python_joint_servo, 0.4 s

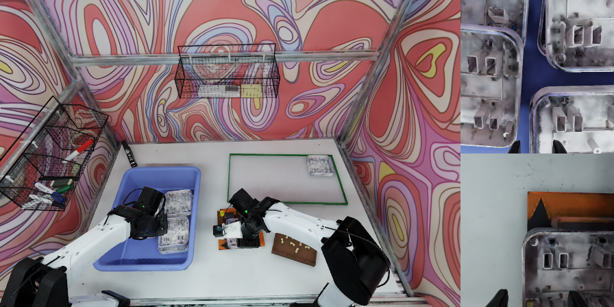R joints 42 93 58 -42 -11 -51, 220 -64 62, 5 28 -96, 100 5 7, 43. L joints -20 77 45 -40 -6 -23, 265 229 70, 32 0 -95, 9 -100 3, 24. Camera -100 -44 873, 66 1 -75, -1 -100 -3
right.servo_j([0.737, 1.630, 1.018, -0.734, -0.188, -0.886])
right.gripper.move(0.043)
left.servo_j([-0.341, 1.345, 0.787, -0.690, -0.113, -0.403])
left.gripper.move(0.024)

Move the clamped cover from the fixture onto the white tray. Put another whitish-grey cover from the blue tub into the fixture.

right.servo_j([0.735, 1.734, 0.990, -0.719, -0.201, -0.894])
right.gripper.move(0.000)
left.servo_j([-0.350, 1.439, 0.777, -0.691, -0.124, -0.414])
left.gripper.move(0.000)
